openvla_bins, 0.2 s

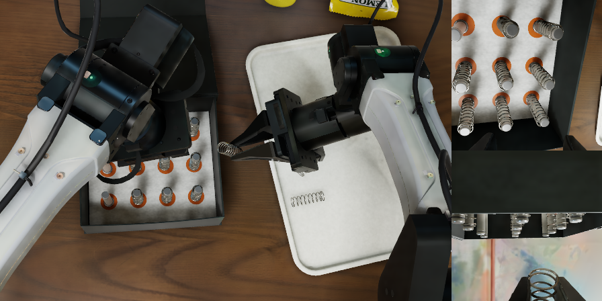R 18 0 772, -86 29 42, 20 95 -24, 14. L -78 -12 726, 16 15 97, 98 -17 -14, 37. Camera 872, 11 -24 -96

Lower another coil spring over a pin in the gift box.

128 128 128 128 128 128 0 149 127 122 128 145 119 113
